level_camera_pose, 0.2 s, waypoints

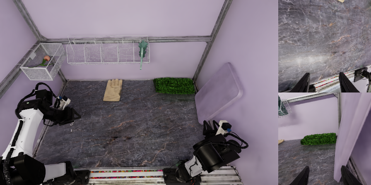R 405 733 373, -9 2 100, 98 15 9, 57. L -356 683 374, 44 86 28, 87 -48 12, 49. Camera 895, 0 77 63, 100 0 0
R601683343491502600598515509057 L411671343544586528587452512049

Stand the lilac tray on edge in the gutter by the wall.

R600683342496503600599515503058 L411671343544586528587452512050
